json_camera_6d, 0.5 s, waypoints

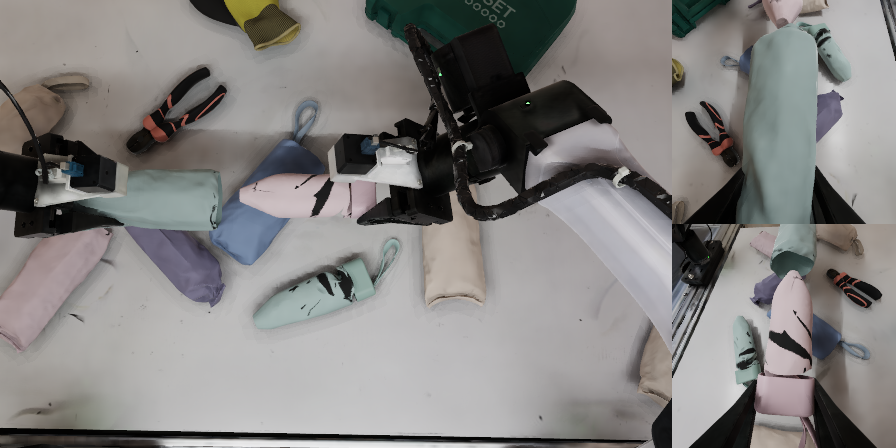R 33 -33 634, -71 26 66, -9 -95 29, 52. L -255 -28 641, 62 13 77, 0 99 -16, 49. Camera 737, 0 -21 -98
{"right": {"position": [0.033, -0.033, 0.634], "rotation": [-0.703, -0.149, -0.696, -0.085, -0.953, 0.290], "gripper": 0.052}, "left": {"position": [-0.255, -0.028, 0.641], "rotation": [0.783, -0.095, -0.615, -0.004, 0.987, -0.158], "gripper": 0.049}}

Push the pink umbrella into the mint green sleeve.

{"right": {"position": [0.005, -0.032, 0.637], "rotation": [-0.712, -0.146, -0.686, -0.085, -0.953, 0.291], "gripper": 0.010}, "left": {"position": [-0.255, -0.028, 0.640], "rotation": [0.783, -0.093, -0.615, -0.009, 0.987, -0.161], "gripper": 0.008}}
